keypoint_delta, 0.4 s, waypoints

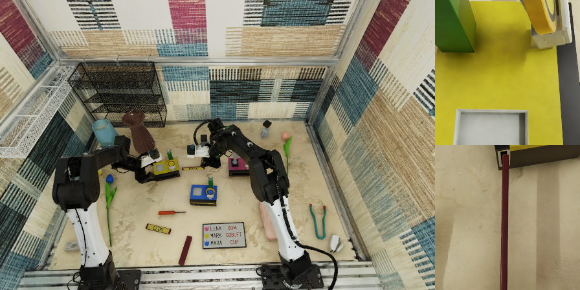R -72 816 540, -55 84 -4, -7 0 100, 3. L -287 857 536, 65 74 18, 26 0 -97, 77. Camera 887, -1 78 62, 100 1 0

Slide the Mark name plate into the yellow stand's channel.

R501500501499500503499500494 L490498515486500473522500467
